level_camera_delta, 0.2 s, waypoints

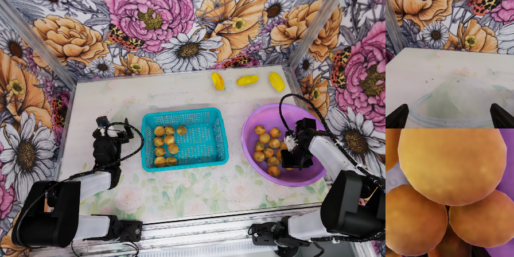R 387 793 202, 10 99 -9, 99 -11 -1, 45. L -329 706 354, -20 23 95, 98 -1 21, 93. Camera 822, -1 91 42, 100 1 0

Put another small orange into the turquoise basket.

R500496500500500500492 L500500500
